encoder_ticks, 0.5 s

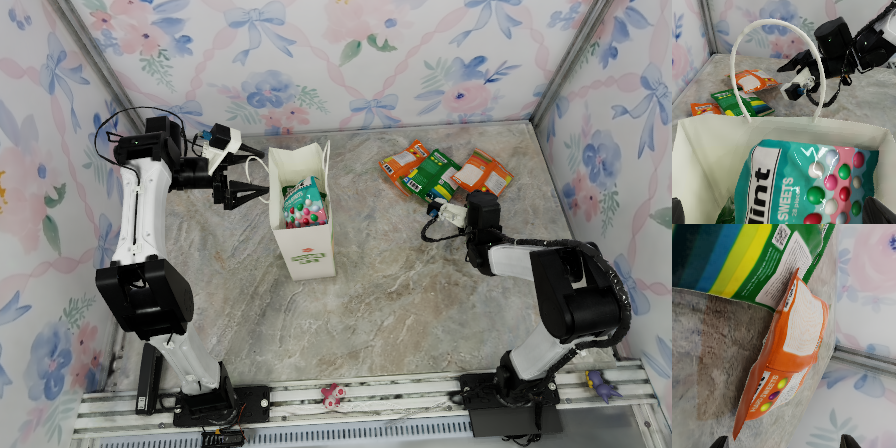R joints 7 98 37 29 21 -78, 430 -310 80, 84 -25 -49, 47 -13 87, 52. L joints 6 108 110 -84 75 82, 379 184 325, 13 -96 -26, -99 -14 1, 83. Camera -103 46 970, 49 0 -87, -5 -100 -2
2133,3163,2473,2382,2290,1157,52,2117,3282,3303,1087,2905,2982,83

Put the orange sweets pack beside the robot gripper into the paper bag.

2137,3178,2472,2405,2286,1155,52,2117,3282,3303,1087,2905,2982,81
